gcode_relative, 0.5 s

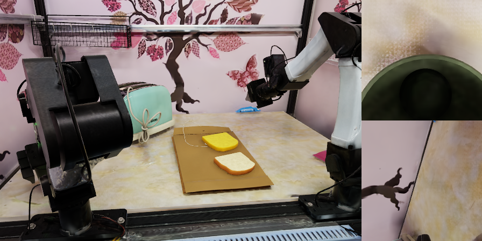R 485 -242 148, 86 19 -46, -41 -27 -87, 0. L 152 400 57, 38 26 -89, 54 -84 -1, 91. Camera -436 137 399, 93 -11 -34, -11 -99 0

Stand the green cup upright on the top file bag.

T2 G91 G1 X3.7 Y1.9 Z-6.4 A0.1 B0.1 C0.3 S92.1
